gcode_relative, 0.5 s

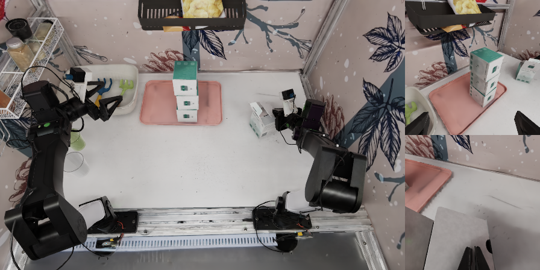R 383 -323 137, 82 31 -48, 35 -94 0, 2. L 331 262 319, 71 -68 -19, -68 -73 2, 88. Camera -172 -15 867, 53 -2 -85, -2 -100 1

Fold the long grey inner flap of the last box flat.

T1 G91 G1 X4.6 Y10.9 Z-9.3 A-3.6 B7.1 C3.7 S2.6
T2 G91 G1 X0.0 Y0.0 Z0.0 A0.0 B0.0 C0.0 S89.0
